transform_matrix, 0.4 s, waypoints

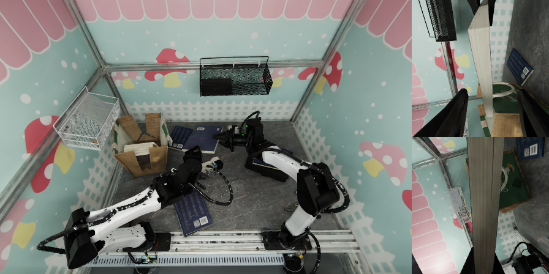R 384 -2 261, 26 95 -19, -30 -11 -95, 13. L 288 80 277, 94 -19 -29, -31 -8 -95, 56. Camera -129 47 890, 64 0 -77, -1 -100 0
right matrix: 0.918 -0.304 0.255 0.384 -0.300 -0.111 0.947 -0.002 -0.260 -0.946 -0.193 0.261; gripper: 0.013
left matrix: -0.156 -0.306 0.939 0.288 -0.979 -0.079 -0.188 0.080 0.131 -0.949 -0.287 0.277; gripper: 0.056

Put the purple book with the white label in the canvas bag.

right matrix: 0.917 -0.307 0.256 0.384 -0.302 -0.114 0.946 -0.002 -0.261 -0.945 -0.197 0.259; gripper: 0.000
left matrix: -0.189 -0.301 0.935 0.311 -0.969 -0.097 -0.227 0.066 0.159 -0.949 -0.273 0.277; gripper: 0.013
